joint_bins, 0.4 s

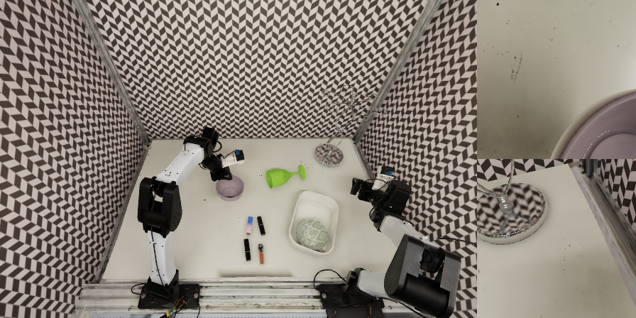R joints -27 76 32 18 -16 0, 363 -438 138, 88 -15 -44, -23 -97 -11, 94. L joints -17 116 103 -63 27 56, 402 109 137, 6 -50 -87, -97 -24 7, 8. Camera -110 59 876, 63 1 -77, 0 -100 -2

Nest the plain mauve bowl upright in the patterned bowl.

128 128 128 128 128 128 255 97 122 125 136 118 102 0
